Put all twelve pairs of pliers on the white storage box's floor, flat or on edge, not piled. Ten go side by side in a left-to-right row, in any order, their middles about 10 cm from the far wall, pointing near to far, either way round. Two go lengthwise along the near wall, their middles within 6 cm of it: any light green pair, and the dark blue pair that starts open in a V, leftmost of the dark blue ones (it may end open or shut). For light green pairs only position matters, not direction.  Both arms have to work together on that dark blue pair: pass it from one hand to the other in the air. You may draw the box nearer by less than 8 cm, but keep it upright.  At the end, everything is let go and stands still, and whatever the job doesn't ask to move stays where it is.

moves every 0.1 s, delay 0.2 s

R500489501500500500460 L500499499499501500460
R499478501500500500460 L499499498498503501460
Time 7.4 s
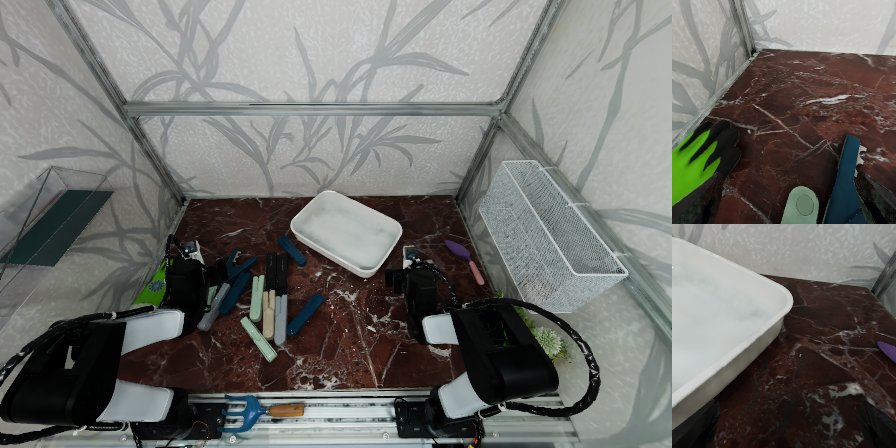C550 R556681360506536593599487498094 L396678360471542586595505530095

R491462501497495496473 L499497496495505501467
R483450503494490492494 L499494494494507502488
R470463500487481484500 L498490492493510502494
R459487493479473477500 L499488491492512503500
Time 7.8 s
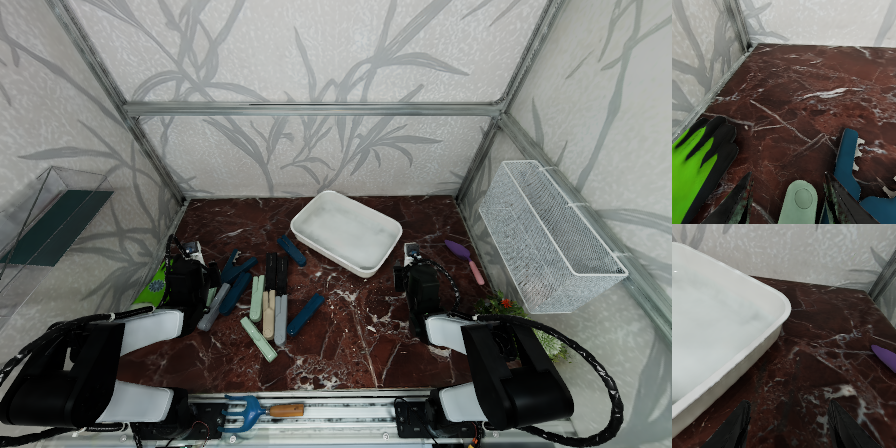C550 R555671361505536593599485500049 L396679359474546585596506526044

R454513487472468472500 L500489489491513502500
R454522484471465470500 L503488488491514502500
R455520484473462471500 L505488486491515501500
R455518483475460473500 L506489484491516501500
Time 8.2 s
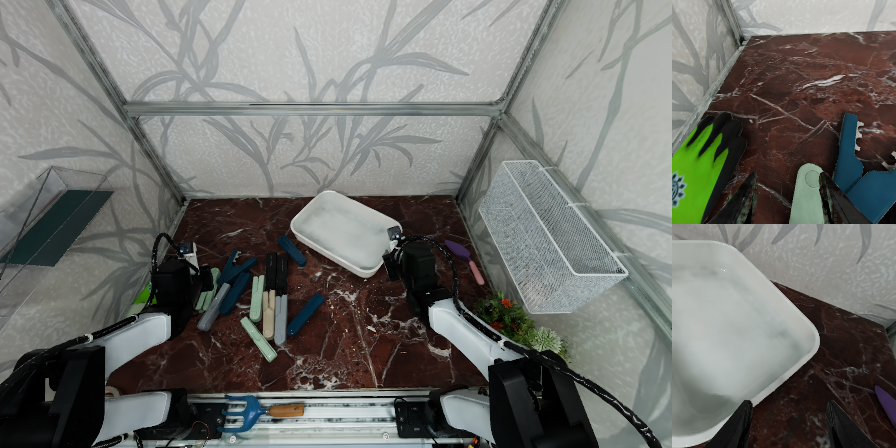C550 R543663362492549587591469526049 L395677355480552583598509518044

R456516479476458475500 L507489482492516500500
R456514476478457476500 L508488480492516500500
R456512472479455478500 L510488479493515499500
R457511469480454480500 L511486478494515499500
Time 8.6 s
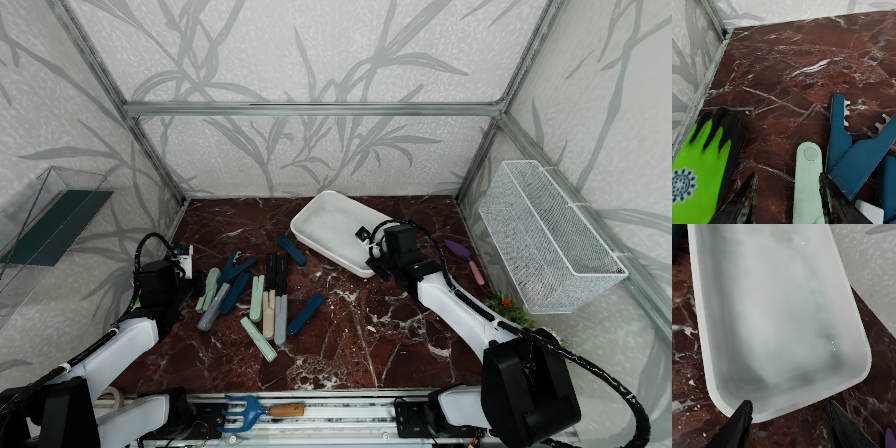C550 R529666361477570567564459565049 L395675350490559580599510505044

R459510466480453483500 L512486477495515498500
R460509463480453486500 L512486476496515498500
R461509459479452488500 L513485476496514497500
R461508456479451491500 L515485476497514497500
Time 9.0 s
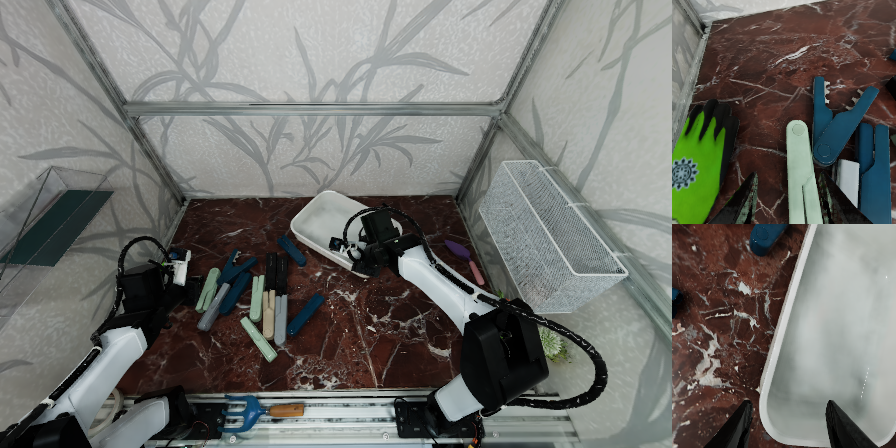C550 R512667356467586538516465592049 L397672342502564577599508491044

R461508452479451493500 L516484476498514497500
R462509449478451496500 L516485475498513496500
R461511446477452498500 L517484475499513496500
R460513445476452500500 L518484475499512496500
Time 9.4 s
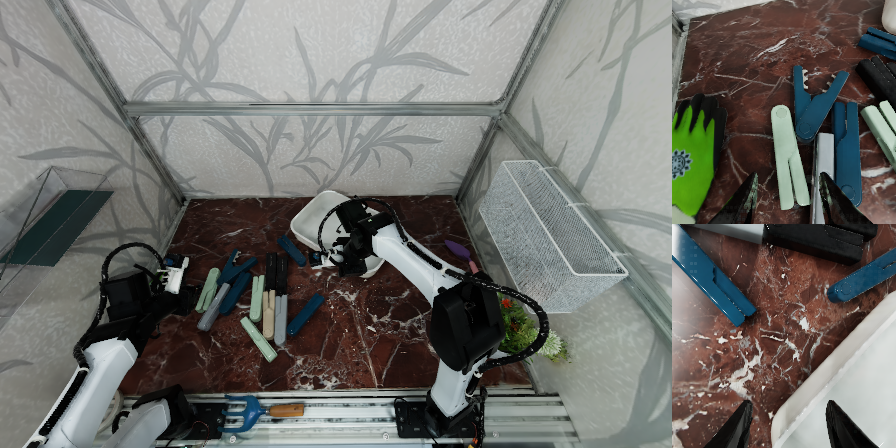C550 R497670349464593507469481593049 L400670335512566574598504481044

R464516447478458502500 L517484478500511496500
R470517449479463503500 L516485480500510496500
R479515456482472502500 L513487485501509496500
R484511466485479502500 L512488488501507497500
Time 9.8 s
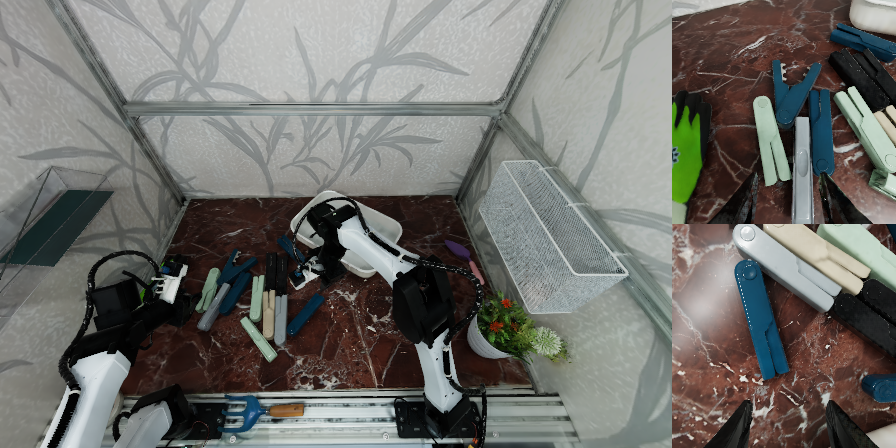C550 R482676338467592477432494573049 L404667328520567571596500473044

R493505474488487501500 L509489492502506498500
R499499481490493500500 L507488496502504499500
R503496485492497500500 L504488499503503500500
R503496487493498500500 L503488500503502500500
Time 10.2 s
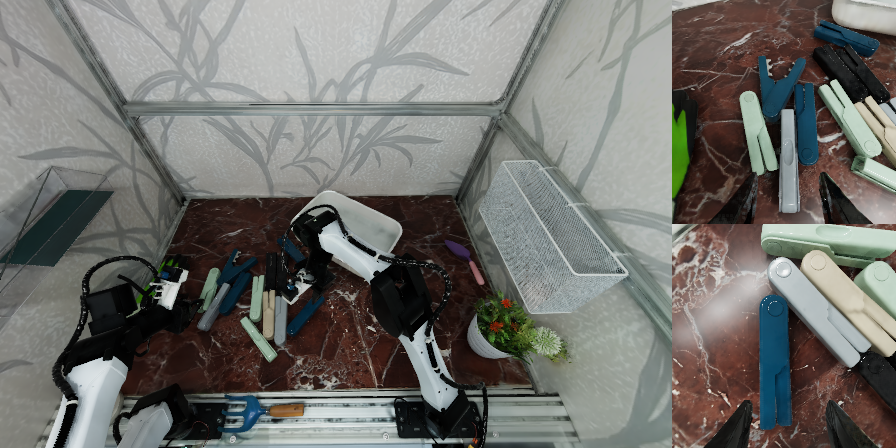C550 R477680333470589466422497562049 L406667325525567570595497469044

R503497487493499499500 L502488501503502500500
R504498487493499499500 L502488501503502500500
R504498489494499498500 L502490501503502500500
R503499492495499499500 L501494500
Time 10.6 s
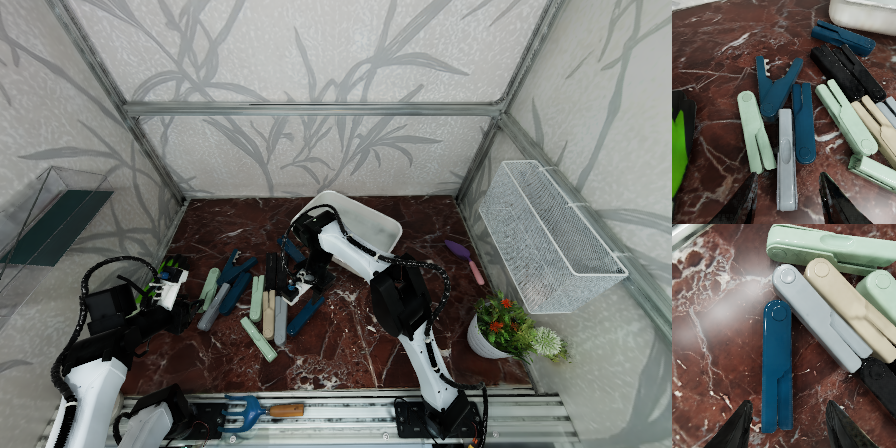C550 R477679332470588464421498561049 L406666325526567570595497468044

R502500495497500499500 L501498500
R500501498
hold
hold
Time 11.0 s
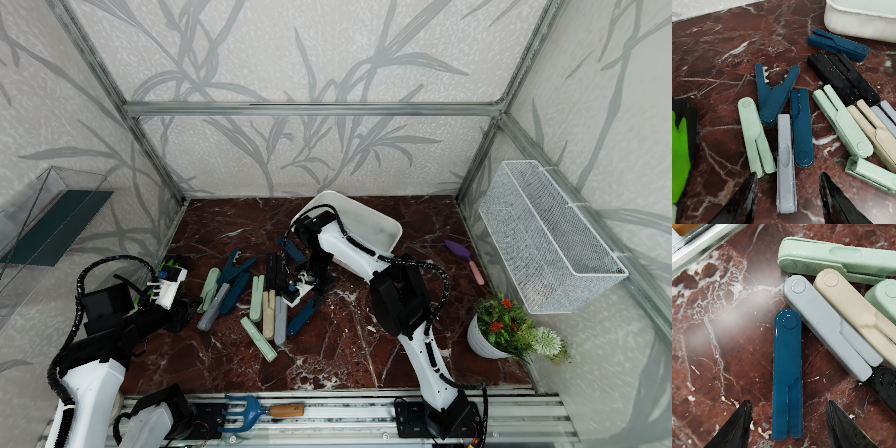C550 R478679329471587460420501560049 L407664325527565571594498466044

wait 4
R494511494
R490519488
R488525484
R488520488
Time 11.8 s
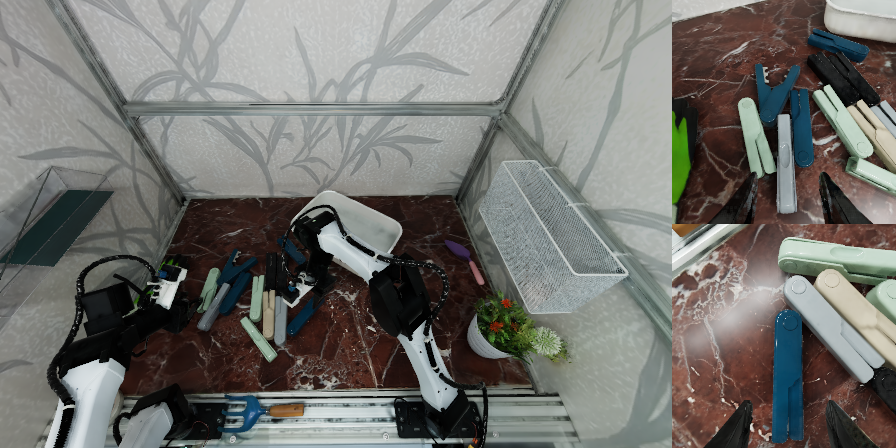C550 R477680328471586459420502560049 L407664325527565571594498466044

R489514497503502502500
R492511502503503503500
R495511502503502503500
R497510500502502502500
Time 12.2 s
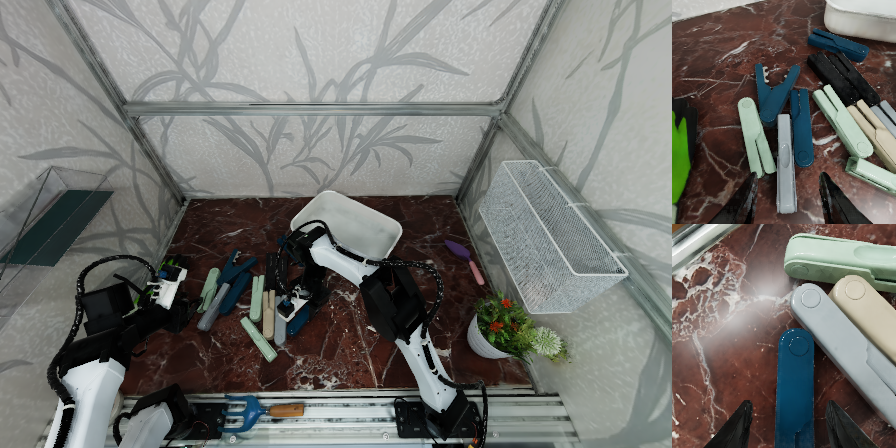C550 R474688323473586457419504559049 L407664325527565571594498466044

R497506500
R497505501
R498505501
R499507500
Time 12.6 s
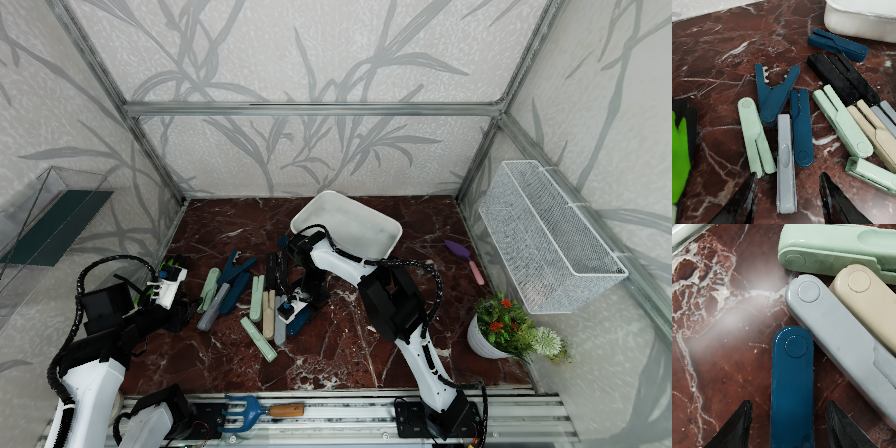C550 R474691324472587458420503560049 L407664325527565571594498466044

R499509499
R499507499
R499505499
R499504499
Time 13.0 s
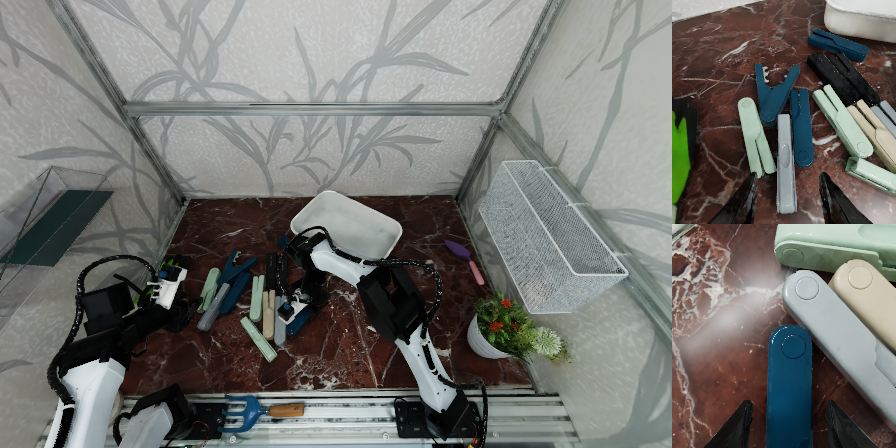C550 R474693324471587459420502560049 L407664325527565571594498466044

R500503499
R500502499
hold
hold
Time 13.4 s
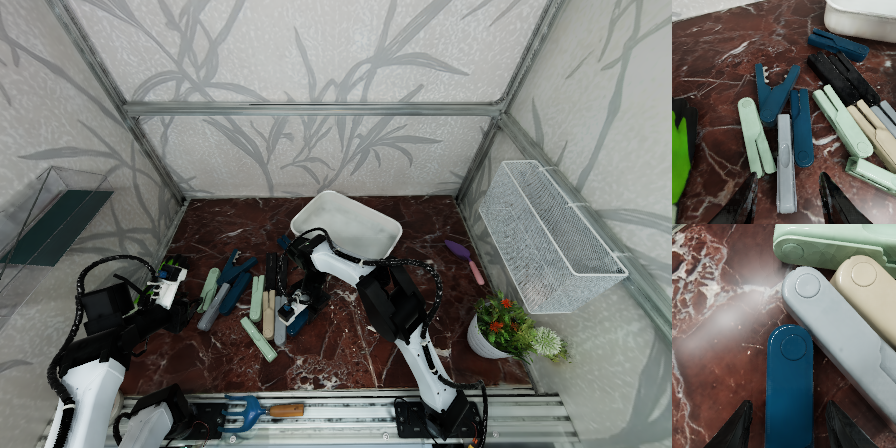C550 R474694324471587459420502560049 L407664325527565571594498466044

hold
hold
hold
R501498500500500500474
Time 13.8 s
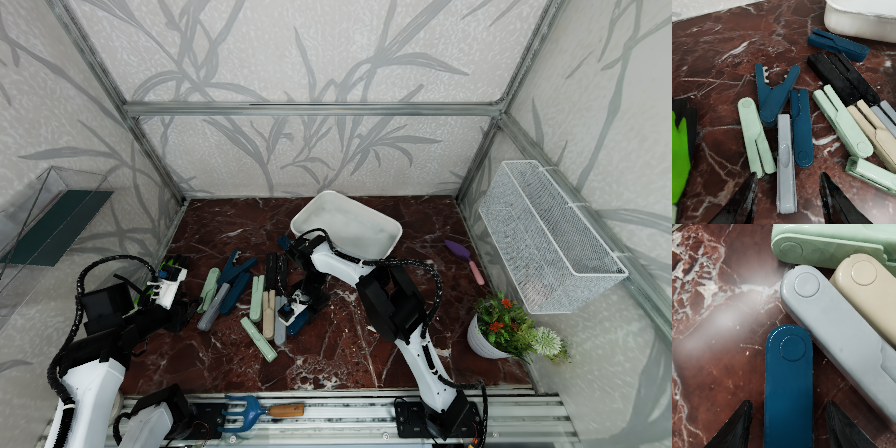C550 R473695324471587460421502561049 L407664325527565571594498466044

R501498500500500500474
R500498500500500500487
R501499500500500500494
R501498500500500500494
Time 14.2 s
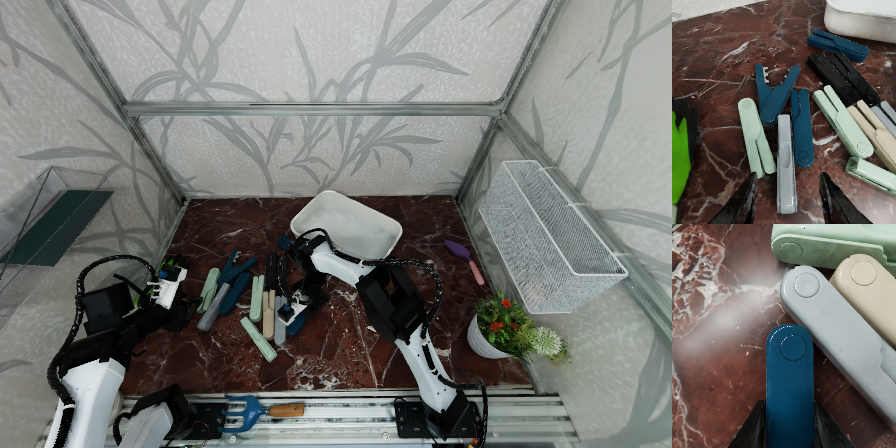C550 R473695324471587460421502561030 L407664325527565571594498466044

R501499500500500500494
R501499500500500500504 L499501500
L499502500
R500488500 L500503500
R500478501 L500505500
R501458504501504498500 L500507499498500500500
R500440510502508497500 L500510498
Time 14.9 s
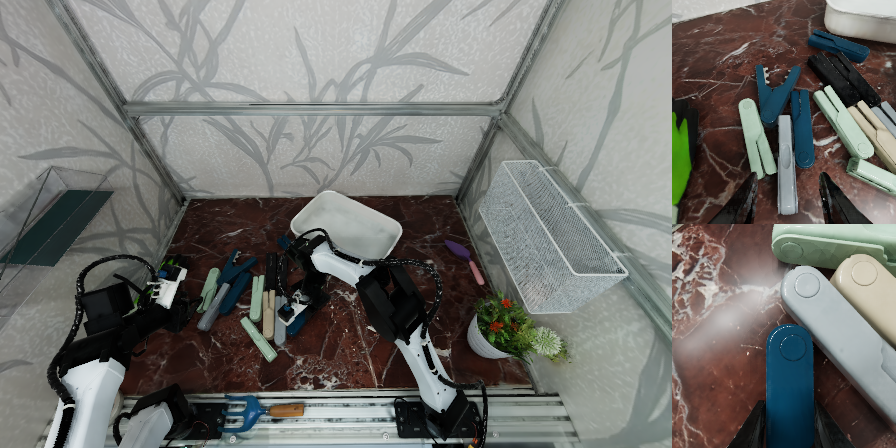C550 R474694323472587459421503561030 L407664325527565571594498466044

R505434519503519492500 L499512498
R512436524503529487500 L499512498
R519452526502537482500 L500514497497500500500
R524467530502543480500 L500517496496500500500
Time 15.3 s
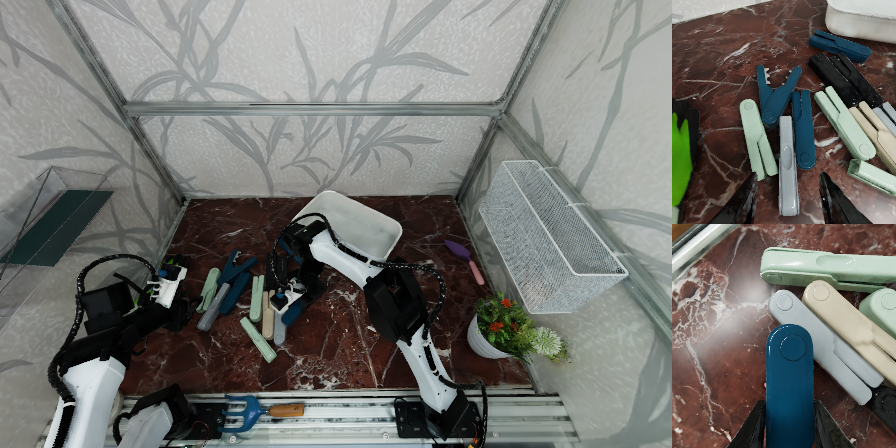C550 R472679327469588463427503568030 L406664326527565571594498466044

R526479533502546480500 L501518496496500500500
R524483535503548481500 L501519496496500500500
R522484539505549483500 L500518496496500501500
R521486541506549485500 L500517496496500500500
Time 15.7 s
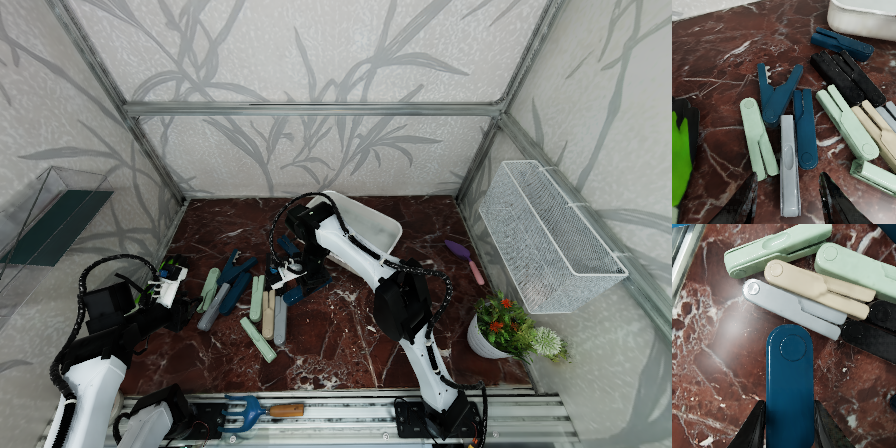C550 R477670335473593475459512590030 L406665326526566571594498467044

R521492541507550487500 L501517495496500500500
R521498542506550488500 L501518495496500500500
R520500543507551489500 L501518495496500500500
R518498547510551492500 L502518495496500500500
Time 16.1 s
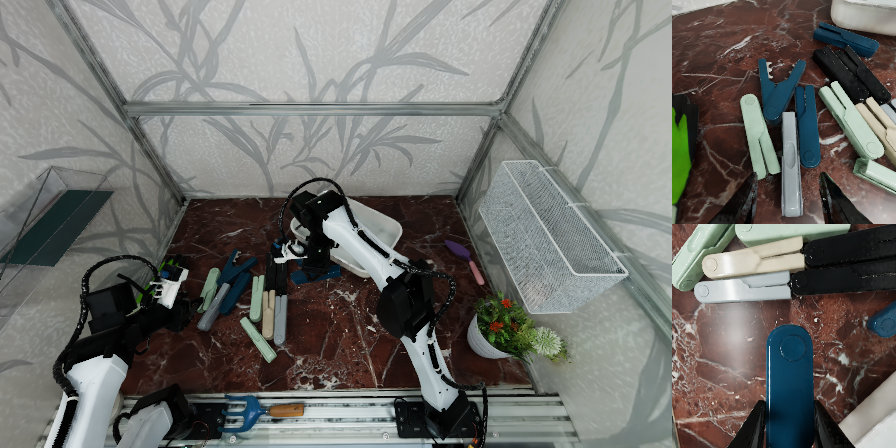C550 R483665344478597490505512599030 L405667326525567570595498468044

R518500548510551493500 L502518495497500500500
R519502549510552494500 L502518495496501500500
R518502551512552496500 L502517495496501500500
R519502550513552498500 L502516495497501501500
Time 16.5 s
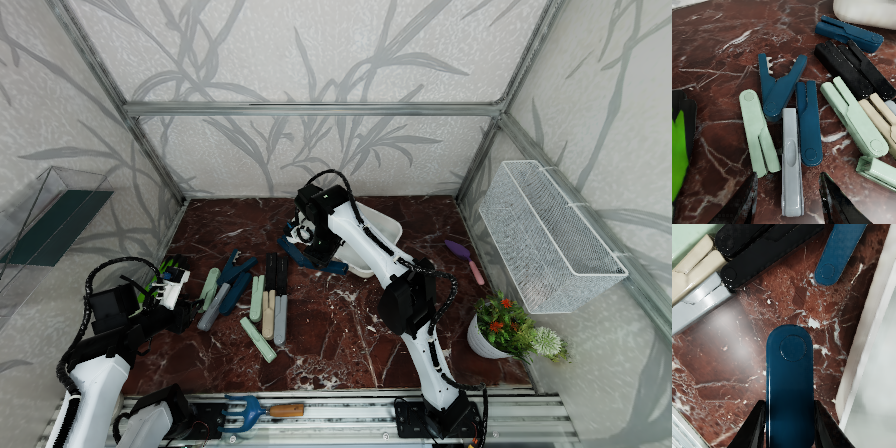C550 R490664354486599504556504583030 L405670326525568569595498468044

R520501550514551499500 L502517495497500501500
R520500551516551501500 L502518494496501501500
R520500553517551502500 L502517495497501500500
R521500553518551503500 L502516495497500500500
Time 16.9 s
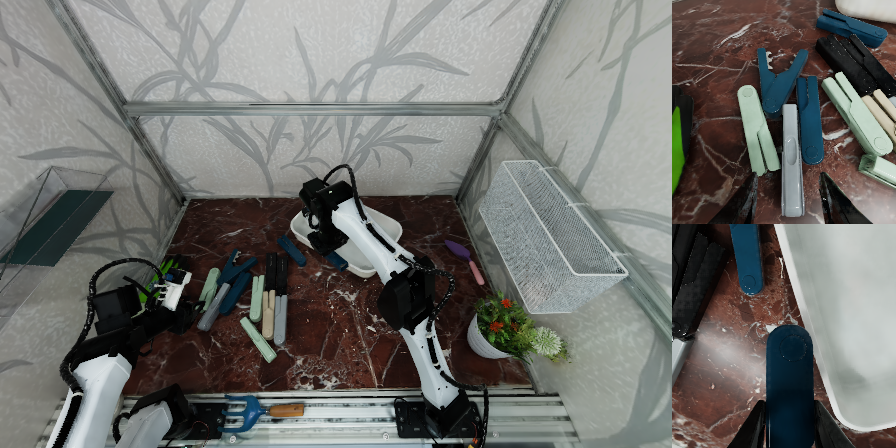C550 R495664361493599515585498553030 L405672326524569569595498468044

R521502553519551504500 L502518494496500500500
R522502553520551505500 L502517494496500500500
R523501554521550506500 L502517494496501500500
R524502555522550507500 L502517494496501500500
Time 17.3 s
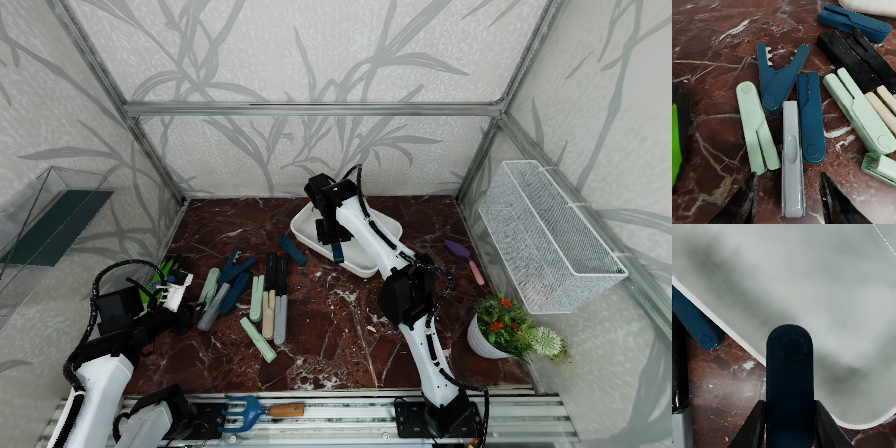C550 R501664371501596526600497509030 L405673326524569568595499468044

R522502552522546507500 L502516494496501500500
R521502548522541506500 L502514494497501500500
R517500542520533505500 L503513494497501500500
R515500538518527504500 L503513494497501500500
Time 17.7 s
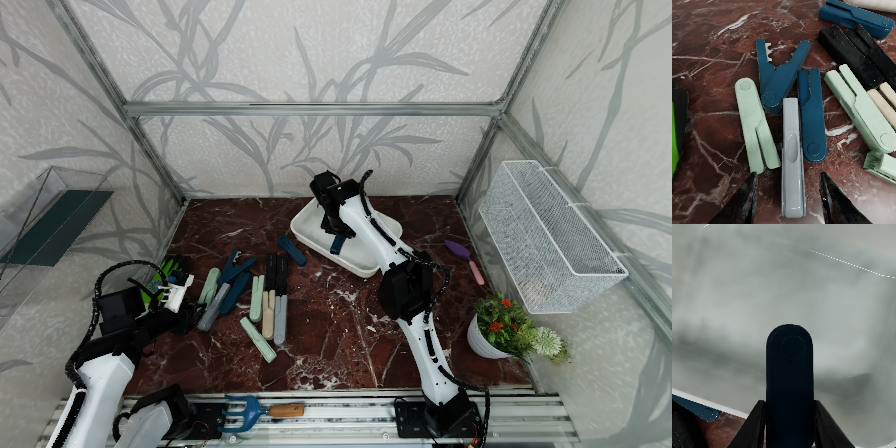C550 R506667380510593536594504465030 L405675326524570567595498469044

R512500530514519501500 L503512494497501500500
R509501525511513499500 L503512494497501500500
R507499521509508498500 L502510495
R506497520509506498500 L501506497
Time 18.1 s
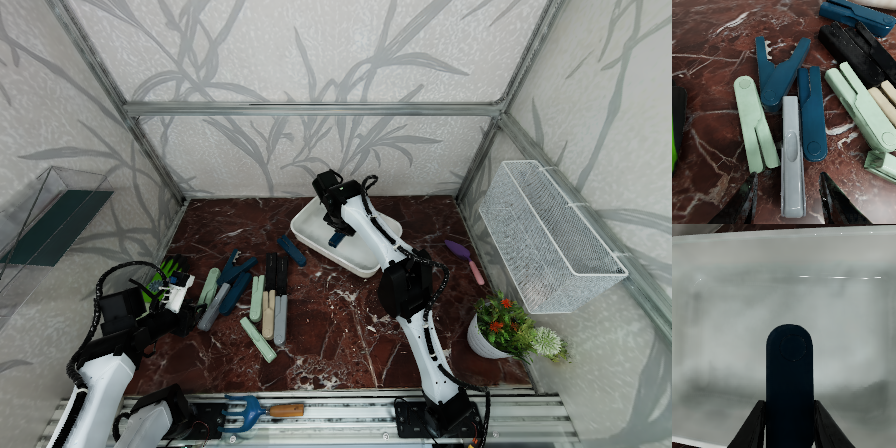C550 R509668385514590541583512446030 L405676325524571567595498469044

R506495518509504498500 L501502499
R506495518509504497500
R506496516507503497500
R506498511505503497500
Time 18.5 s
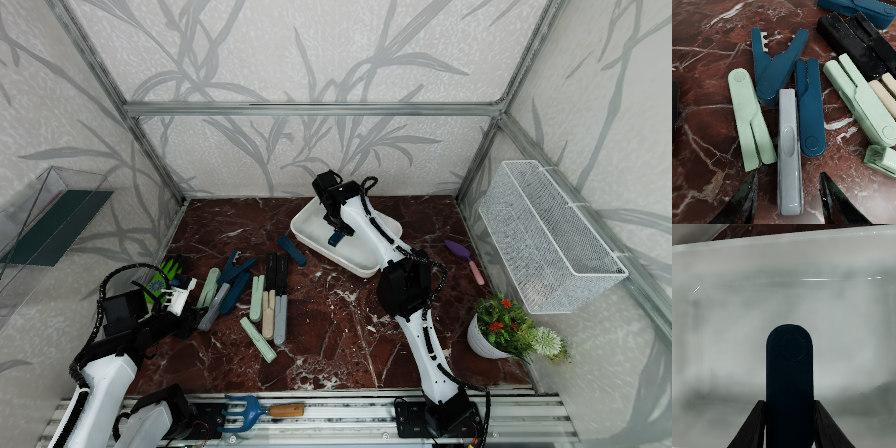C550 R509668386515589543581514443030 L406678324524572566595498468044

R504500507503502498500
R502500502
hold
R499501498
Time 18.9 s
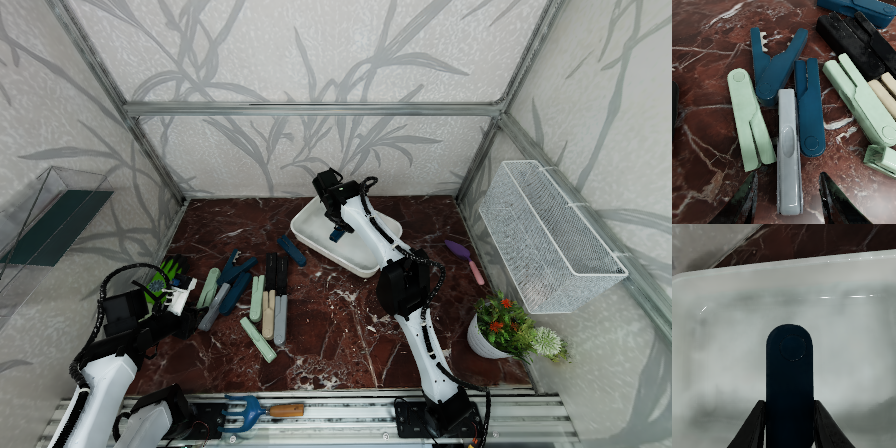C550 R510668390518586548580515442030 L406678324524572565595498468044

R499502498
R499502497
R499502497
R499502497
R499501498
hold
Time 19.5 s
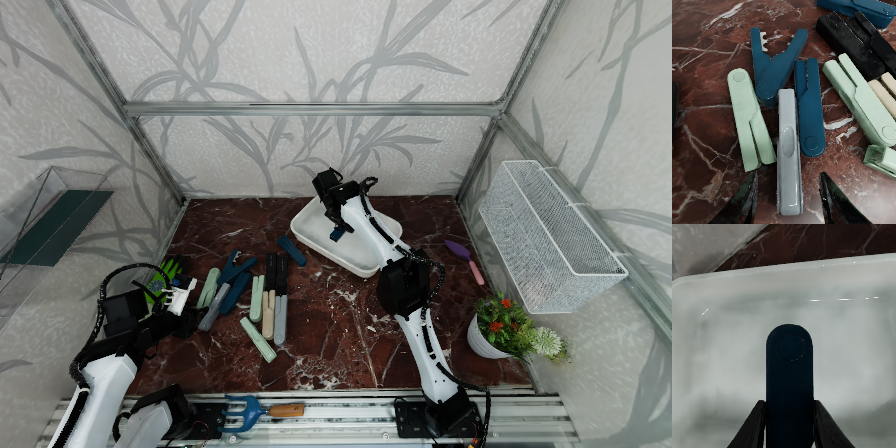C550 R511668390519586548580515442030 L406678324524572565595498468044

hold
R502513504502500504500 L500512498
R506526510504500507500 L500524497
R507529514506500509500 L500530496
R504516525512500513500 L499524500
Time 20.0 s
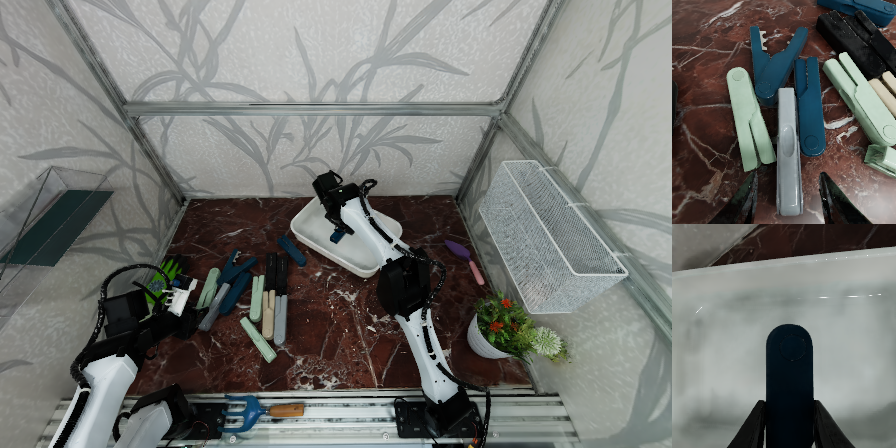C550 R512676388520587544580511441030 L406681323524573564595497468044

R499502531516500515500 L497513505504500502500
R496494530517499515500 L497507507505500502500
R494491528515498513500 L496505507505500502500
R494489525513498510500 L497506506504500502500
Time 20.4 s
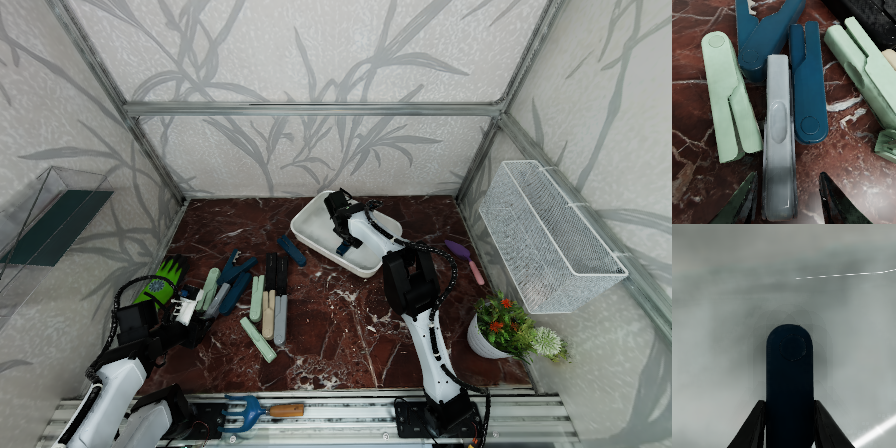C550 R516690391517588545577517439030 L407689321525574563595495468044

R495487523510497507500 L497506505503500502500
R496488519508497505500 L497505504503500501500
R498492515506497504500 L498504504503500501500
R499495512504497503500 L498503504
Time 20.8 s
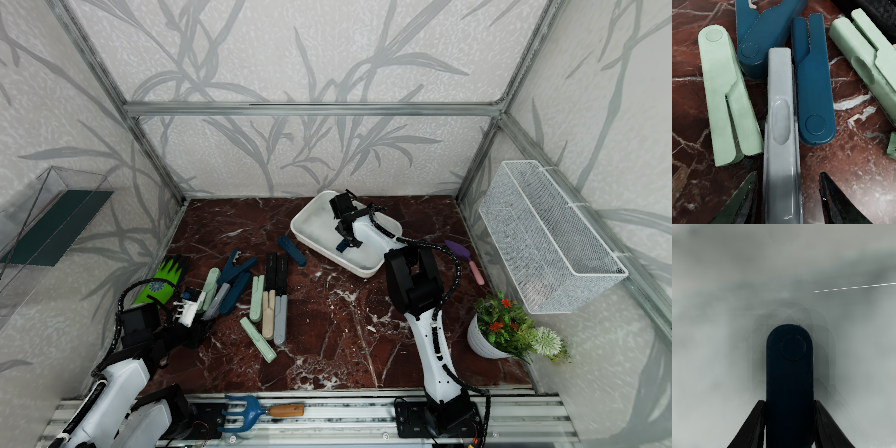C550 R516692396511585552575528440030 L406692322525573564595496468044

R499499509503497502500 L498500504
R499503506502497501500 L498498504
R498507505501497501500 L498498503
R498507504 L499498502
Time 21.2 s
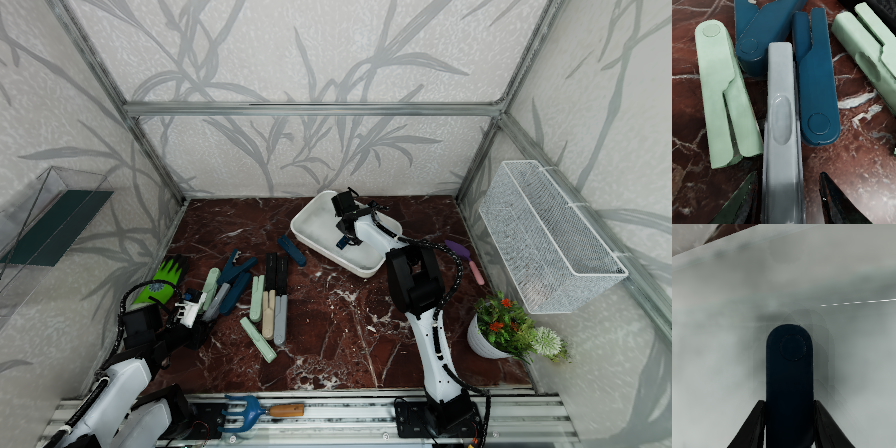C550 R517691398509583555575531441030 L406694322524573564595497468044

R498505504 L499499502
R498506504 L499499501
R499506503
R499506503
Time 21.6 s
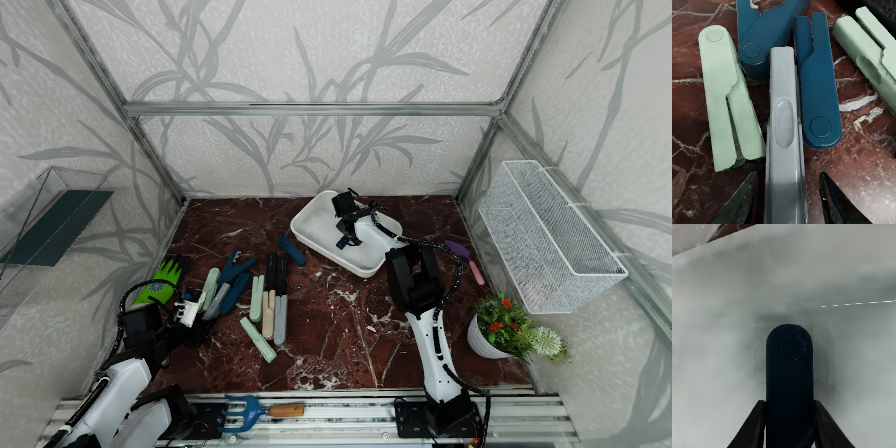C550 R516691399509583556575532441030 L406693323524572565595498468044

R499506503
R499505502
R499503501
hold
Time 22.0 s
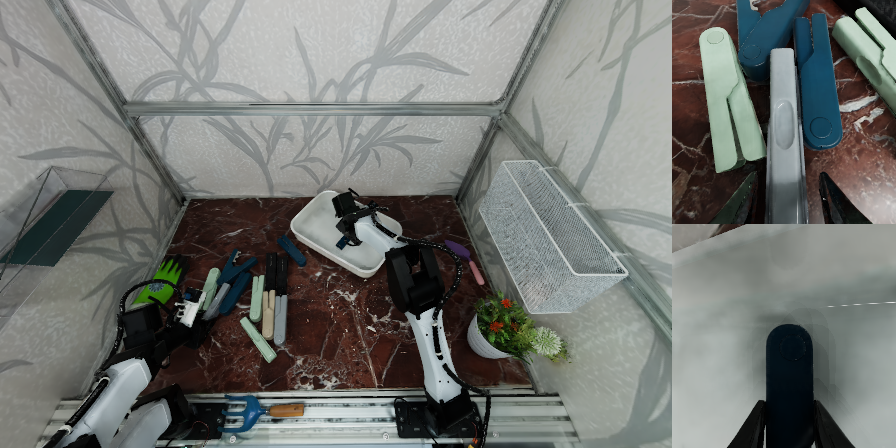C550 R516692399508583556575532442030 L406693323524572565595498467044

hold
hold
hold
hold
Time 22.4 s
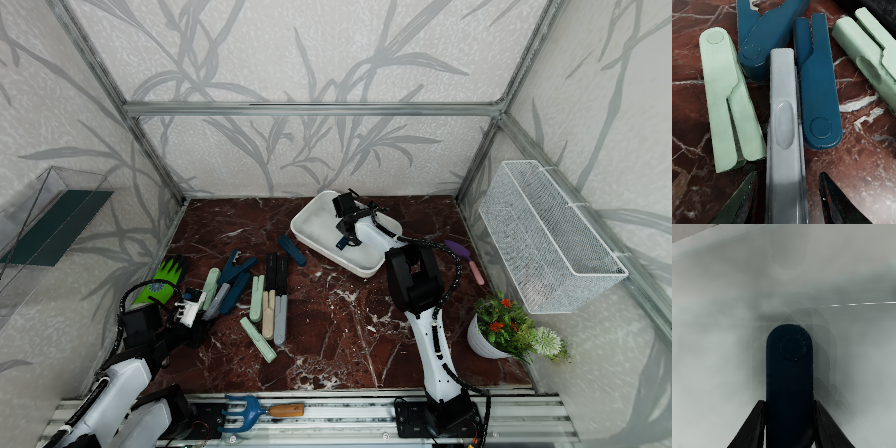C550 R516693399507583556576532443030 L406693323524572565595498467044

R500500500500501500516 L501500500500501500476
R500500500500501500516 L501500500500500500477
R500500500500501500511 L500500500500500500488
L500500500500500500495
L500500500500500500495
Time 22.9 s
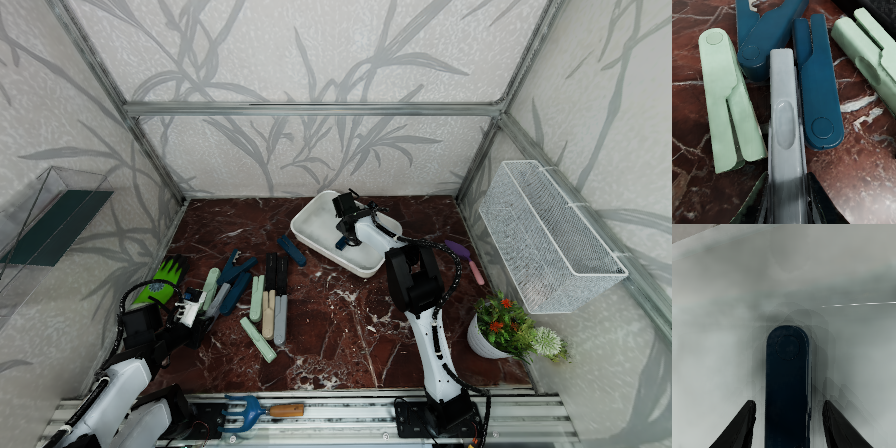C550 R516693399507583556576532443045 L406693323524572565594498467026

L500500500500500500495
R500494499 L500500500500500500505
R500487498
R501477493499496499500 L500490500
R501467489499492498500 L500480501
R501459483499485496500 L504462507499501500500
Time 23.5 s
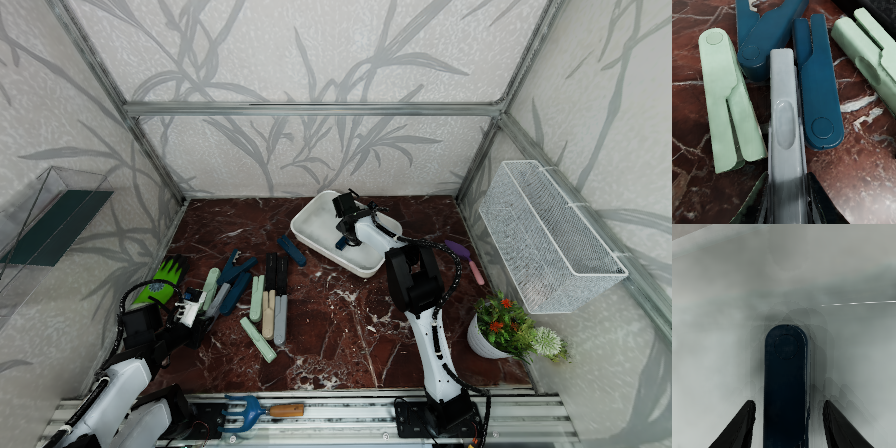C550 R516693399507583555576531443045 L406693323524572565594498467026

R502451478500479495500 L507446514
R504452474500474494500 L520442530499503499500
R504459474499472494500 L530449538497503499500
R504468473499471493500 L537461547495502498500
